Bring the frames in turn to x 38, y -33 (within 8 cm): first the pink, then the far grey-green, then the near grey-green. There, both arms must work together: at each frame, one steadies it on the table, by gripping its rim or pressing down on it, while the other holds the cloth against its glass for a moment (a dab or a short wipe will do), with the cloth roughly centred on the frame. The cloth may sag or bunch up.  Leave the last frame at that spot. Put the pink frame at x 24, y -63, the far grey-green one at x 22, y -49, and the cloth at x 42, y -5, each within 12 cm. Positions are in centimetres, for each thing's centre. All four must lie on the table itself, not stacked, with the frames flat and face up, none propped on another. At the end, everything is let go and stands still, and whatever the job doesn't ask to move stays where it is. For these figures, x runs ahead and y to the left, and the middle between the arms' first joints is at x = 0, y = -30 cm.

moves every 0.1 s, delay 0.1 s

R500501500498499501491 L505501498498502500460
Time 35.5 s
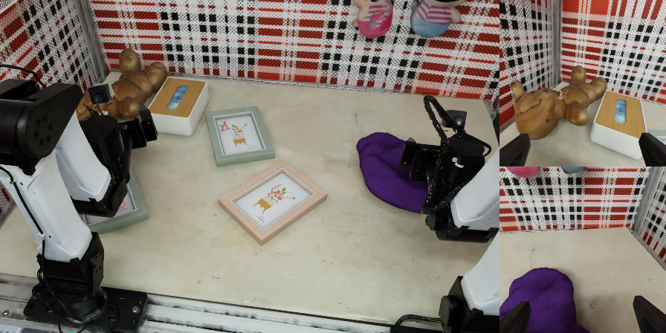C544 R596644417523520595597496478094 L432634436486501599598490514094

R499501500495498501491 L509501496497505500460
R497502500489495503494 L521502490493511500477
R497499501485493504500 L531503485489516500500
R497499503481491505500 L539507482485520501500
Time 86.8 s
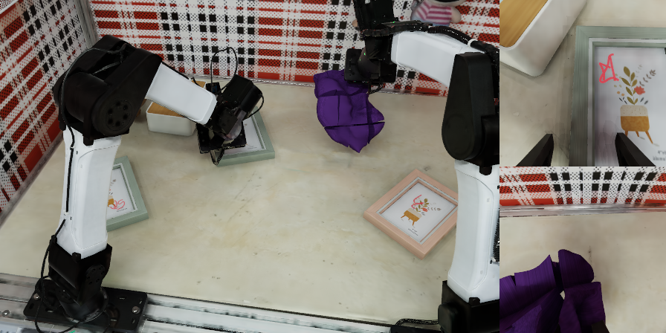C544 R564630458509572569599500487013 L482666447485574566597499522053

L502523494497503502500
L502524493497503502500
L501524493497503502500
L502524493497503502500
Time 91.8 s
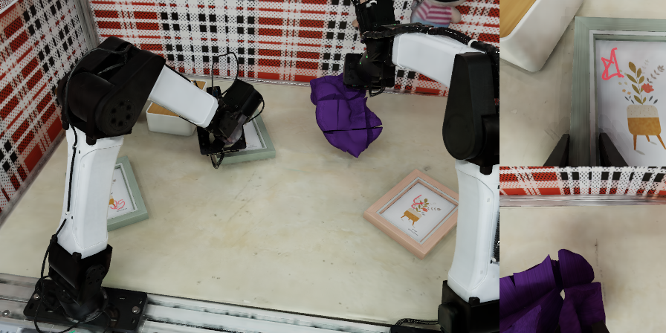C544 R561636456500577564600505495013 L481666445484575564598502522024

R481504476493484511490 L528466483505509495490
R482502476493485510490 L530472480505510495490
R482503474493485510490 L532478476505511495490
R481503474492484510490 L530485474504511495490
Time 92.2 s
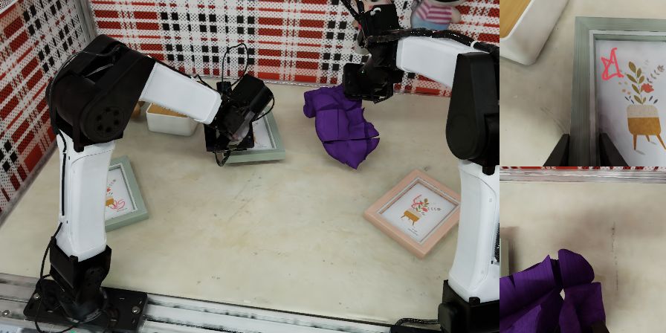C544 R557639451486581557599513506013 L489660438491575566599502512024

R480505472492484510490 L531489471504512495490
R484502476493487508490 L526488479505509495490
R484503475493486508490 L529485480505510493490
R483504474492485508490 L532483481506510492490
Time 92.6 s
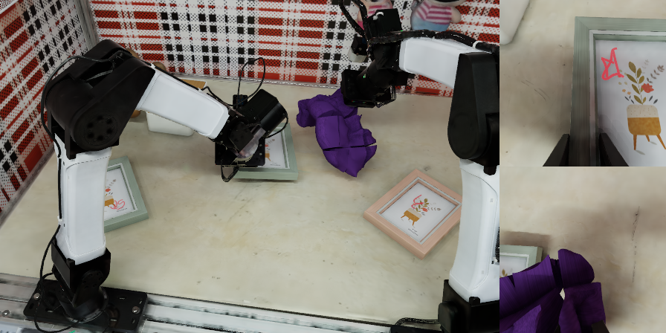C544 R553641447474583549596521516013 L496662427497576565600504500024

R482506473491484509490 L536484476506511492490
R485505477492487507490 L531483483506509492490
R482509474490484508490 L529492484506508491490
R478514470487481509490 L527499485506507491490
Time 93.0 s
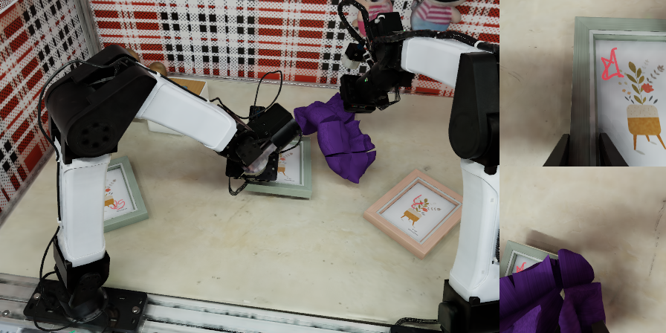C544 R550643441464584540593528525013 L504663418504576565599504488024

R475518467484477510490 L522509490505505491490
R474521465483476510490 L520513496505504492490
R479517470485481509490 L515511504505501492490
R480515472487484508490 L511509506505500493490
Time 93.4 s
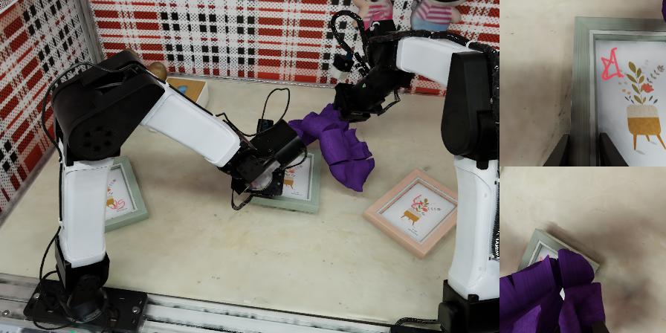C544 R545648435453585521585538538013 L508668415510575566599501484024

R479512477490487507490 L507507504503500495490
R479511480492489506490 L505507504503500496490
R481511481492491505490 L503507503502500497490
R481508483493492505490 L502507502502500497490
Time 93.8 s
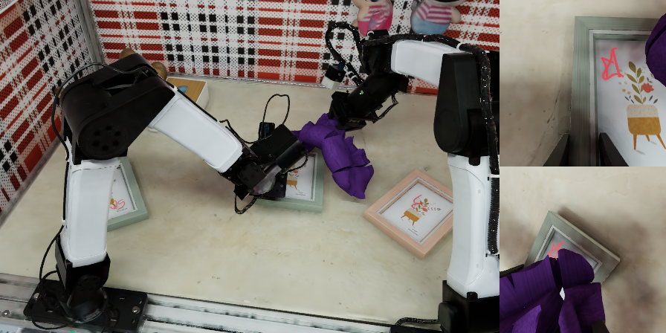C544 R542651433449585512580542542013 L509669416512573567599499484024

R482506485494493505490 L501505501
R483506487495495504490 L501505501
R483507488495496504490 L501504501
R483508488496496504490 L500504501
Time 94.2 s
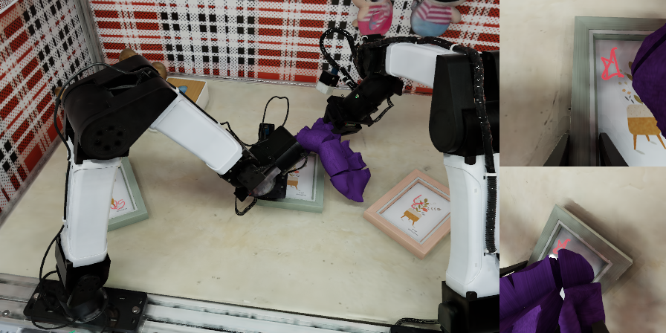C544 R540652431448585509578543544013 L510670416513573567599498484024

R483509488495497504490 L500504500
R486508488495497504490 L500504500
R488508488495498503490 L500504500
R490508488495498503490 L500504501
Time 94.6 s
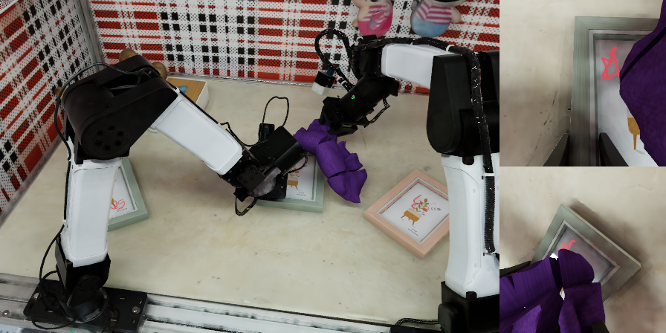C544 R538653431447585509578544546013 L510670416513573568599498484024

R490508488495498503490 L500504501
R491508488494499503490 L500503500
R491508488494499503490 L500503500
R491508488494499503490 L500502500
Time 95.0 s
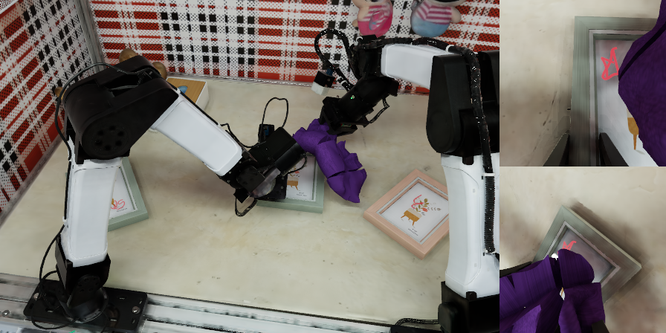C544 R538653431447584509578543546013 L510670416513572568599497484024

R491508488494498503490 L500502500
R491508488494498503490 L500502500
R491508488494499503490 L500502500
R491507488494499503490 L500502500
R491506488495499503490 L500502500
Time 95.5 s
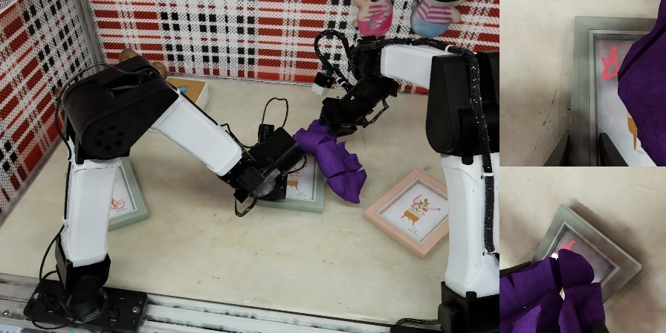C544 R538653431447585509578544546013 L510670416513572568599497484024

R491506488495498503490 L500502501
R491506488495498503490 L500502501
R491506487494498503490 L500502500
R491506487494499503490
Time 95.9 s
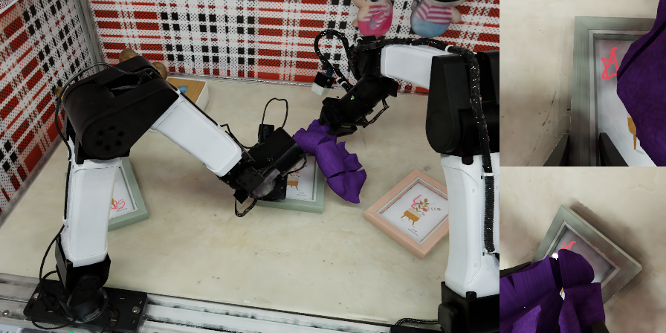C544 R538653431447584509577544546013 L510670416514572568599497483024

R491506487494499503490
R491506487494499503490
R491506487495498503490 L500502500
R491506487495498503490
R492506488495499503490
R493505490495499503490 L499502500
R494504491495499503490 L499502499
R494504491496499503490 L499502499
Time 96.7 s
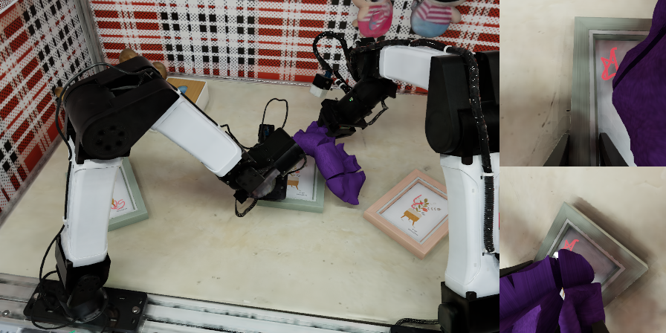C544 R537654431447584508577545546013 L510670416514572569599497483024

R494504491496499502490 L499502499
R494504492496499502490 L499502499
R494506491496499502490 L499502499
R493507491496499502490 L499502499
R492509491496499502490 L499502499
R490512490496499502490 L499502499
R490513490496500502490 L499502499
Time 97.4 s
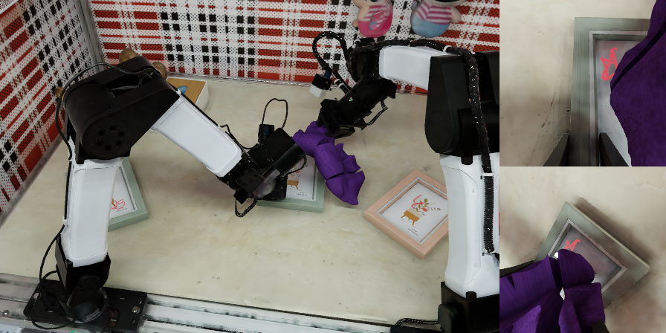C544 R536654430446584508577545546013 L510670416514571569599497483024

R490513490496500502490 L499502499
R491512492496500502490 L499502499
R491511493497500502490 L499502499
R491512493496500502490
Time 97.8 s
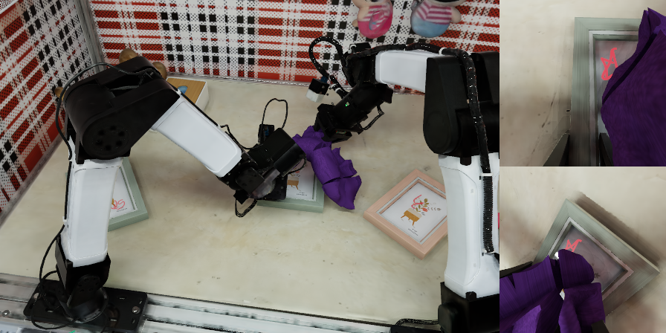C544 R535656430446584507576545546013 L510670416514571569599497483024

R491515491496500502490
R491514491496500502490
R491515491496499502490
R490514492496499501490
